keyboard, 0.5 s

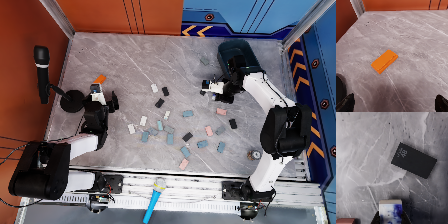R 232 790 329, -25 97 6, 23 -1 97, 23. L -297 744 323, -19 39 90, 98 12 16, 94. Camera 818, 0 95 31, 100 0 0

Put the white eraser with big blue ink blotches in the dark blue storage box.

R> d31 r70 w26 e18 x7
